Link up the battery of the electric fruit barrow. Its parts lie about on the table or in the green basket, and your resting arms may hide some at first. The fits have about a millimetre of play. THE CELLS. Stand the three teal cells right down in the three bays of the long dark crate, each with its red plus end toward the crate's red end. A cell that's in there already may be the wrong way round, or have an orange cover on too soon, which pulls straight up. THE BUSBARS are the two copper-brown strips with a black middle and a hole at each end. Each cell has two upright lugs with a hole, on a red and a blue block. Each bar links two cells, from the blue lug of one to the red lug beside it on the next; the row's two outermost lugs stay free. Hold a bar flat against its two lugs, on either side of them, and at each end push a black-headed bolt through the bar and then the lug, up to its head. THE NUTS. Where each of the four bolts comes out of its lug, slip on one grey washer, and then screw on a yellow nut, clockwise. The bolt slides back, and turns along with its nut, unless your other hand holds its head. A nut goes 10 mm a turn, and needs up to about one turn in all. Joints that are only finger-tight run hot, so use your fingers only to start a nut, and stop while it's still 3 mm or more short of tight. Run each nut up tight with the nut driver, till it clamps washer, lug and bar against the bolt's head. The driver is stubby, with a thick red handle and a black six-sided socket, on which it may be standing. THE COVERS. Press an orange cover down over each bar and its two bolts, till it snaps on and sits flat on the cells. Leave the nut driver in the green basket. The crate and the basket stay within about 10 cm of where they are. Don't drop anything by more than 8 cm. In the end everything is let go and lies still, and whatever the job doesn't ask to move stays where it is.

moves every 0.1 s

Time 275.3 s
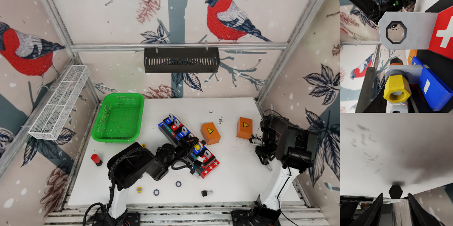C550 R629718344517589458592501538046 L535688361580501561499600500031

R501512498
R501509499
R501507500
R500506499
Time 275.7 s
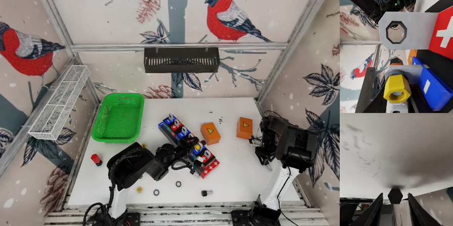C550 R629719344517589459593500538046 L535688361580501561499600500031

R500506498
R500504499
R500502500
hold
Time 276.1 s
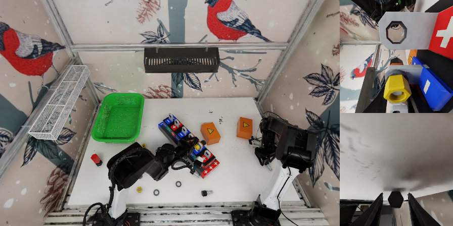C550 R629721344517590459593500538046 L535688361580501561499600500031

hold
hold
R500500499499500500460
R500500499499500500460
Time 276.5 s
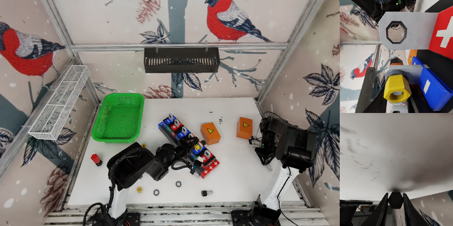C550 R629721344517590459593500537026 L535688361580501561499600500031

R500500499499499500474
R500500500500499500475
R500500499499499500475
R500500499
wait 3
R497486501500500500490
R494473502501501501490 L500500500
R481468507505506501490 L500500501
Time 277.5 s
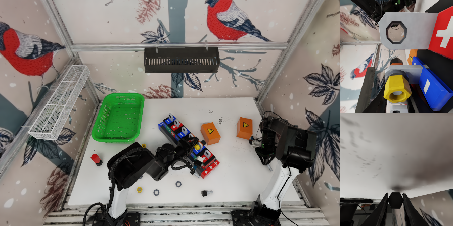C550 R629719343516589457593501537026 L535688361580501561499600500031

R469467514510512502490 L500500501
R468471514511512501490 L500500500
R462472517512515503490
R460474518513518503490
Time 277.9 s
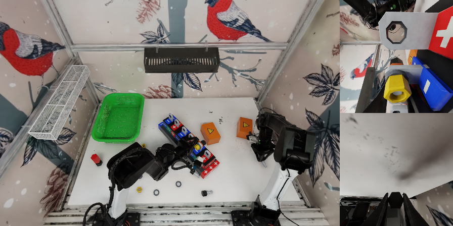C550 R620715347511592462596500528026 L535688361580501561499600500031

R464476517512517503490
R461475518512519504490
R459474520513520505490
R463476519512519505490
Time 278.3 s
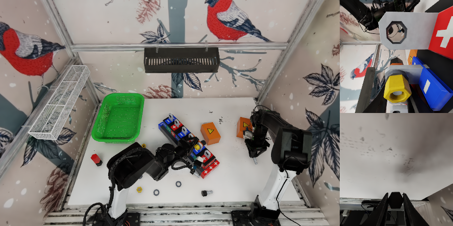C550 R610712351503595468599501512026 L535688361580501561499600500031

R459475520511519507490
R457474521511521508490
R461475519510519507490
R458474519509519508490
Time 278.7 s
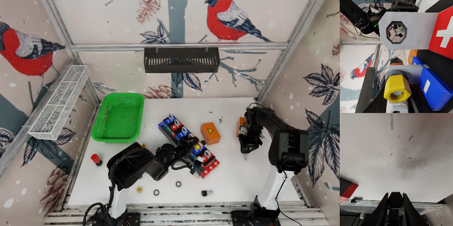C550 R599709355494596473600506496026 L535688361580501561499600500031

R457472520508521509490
R461473520508519509490
R458473520507519510490
R456473519505520511490
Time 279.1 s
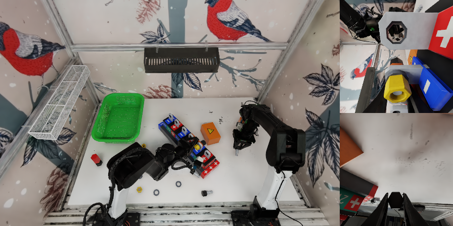C550 R588706360484596478597512480026 L535688361580501561499600500031

R460475518505518511490
R457475519503519512490
R455477519501520513490
R459479519501517512490
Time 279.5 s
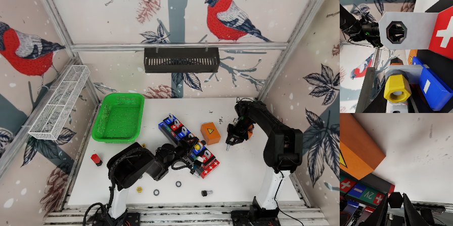C550 R577701364472595484591520465026 L535688361580501561499600500031

R457481519499517513490
R455481519498518513490
R460481518499516512490
R456479519497517514490
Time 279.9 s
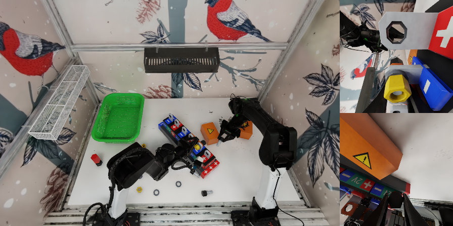C550 R567698368462591485583526451026 L535688361580501561499600500031

R454478521496517515490
R459480520497515514490
R457479517495515514490
R458478516494514514490
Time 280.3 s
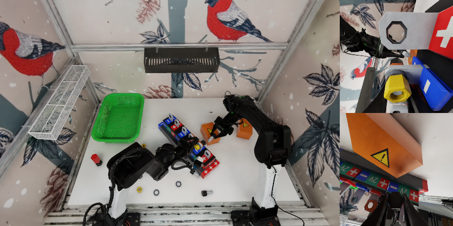C550 R556696372452586485572530438026 L535688361580501561499600500031

R459478518495514514490
R462479514495512513490
R468481511496510511490
R471481512498508510490
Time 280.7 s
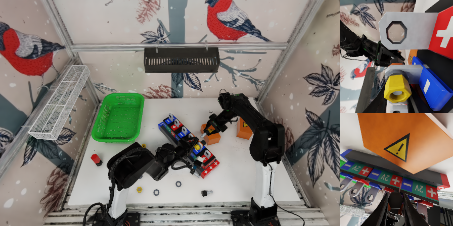C550 R548694375444581485562530428026 L535688361580501561499600500031

R477482511500506509490
R480485507501504508490
R482486505503502507490
R482487503504501506490
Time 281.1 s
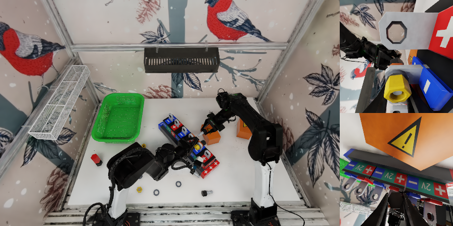C550 R545693376441579485559529424026 L535688361580501561499600500031

R482487501504500505490
R482487499504500505490
R483486499504500505490
R486485500505500505490
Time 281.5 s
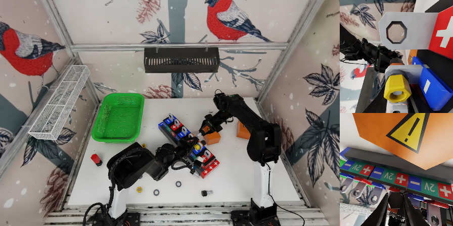C550 R542694375441579484559527424026 L535688361580501561499600500031

R488482502506500506490
R490481503506500506490
R491480503506500506490
R491479503506500506490
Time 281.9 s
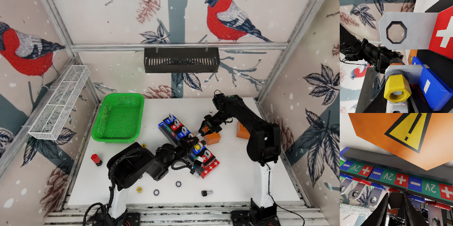C550 R542695375441579483558527424026 L535688361580501561499600500031

R491480503506500505490
R492481503506500505490
R494484502505500504490
R497491501503500502490
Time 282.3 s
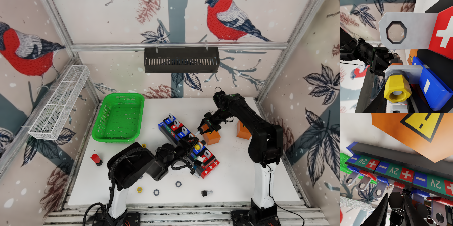C550 R540689375438577488557534425026 L535688361580501561499600500031

hold
R500503500
R500504500
R500504500
R500504500
R501503500
R501503500
R501503500
R501503500
R501503500
R501503500
R501503500
R501503500
R501503500
R501503500
R501503500
R498504498498498500490
R496504497498496500490
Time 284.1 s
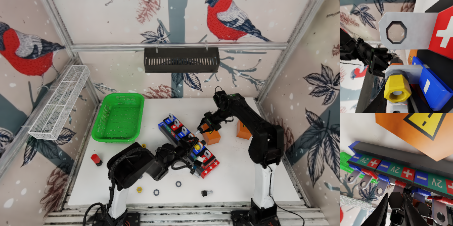C550 R539690375438577487557534425026 L535688361580501561499600500031

R496503497498496501490
R496498498500497501490
R497493500502497502490
R497492501502498502490
